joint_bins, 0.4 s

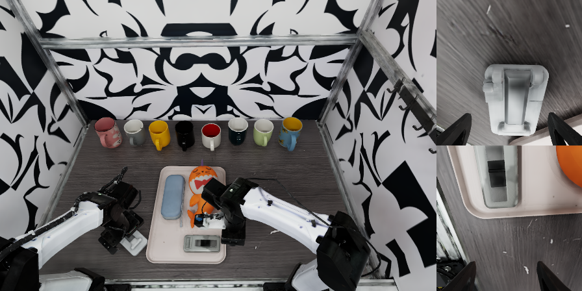R joints 51 86 66 -71 0 -36, 160 -113 109, -1 0 -100, 100 -7 -1, 68. L joints -21 75 40 -54 -1 -73, 172 240 34, -1 1 -100, 79 -61 -1, 87. Camera -118 -64 897, 62 -1 -78, -1 -100 0

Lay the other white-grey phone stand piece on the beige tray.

117 116 124 121 128 116 188 128 130 125 134 128 128 239
